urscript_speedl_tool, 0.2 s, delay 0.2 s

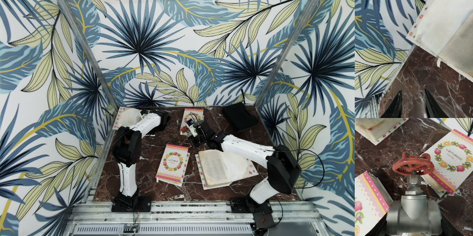R 73 735 467, -35 74 57, 81 -7 58, 58. L -259 726 511, -83 52 21, 55 64 54, 31. Camera 879, -2 77 64, 100 3 0

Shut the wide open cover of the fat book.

speedl(in_tool([-0.012, -0.090, -0.029, 0.13, 0.01, -0.10]), a=5) # right
rq_move(208) # right
speedl(in_tool([0.000, -0.002, -0.002, -0.01, -0.02, 0.01]), a=5) # left
rq_move(168) # left
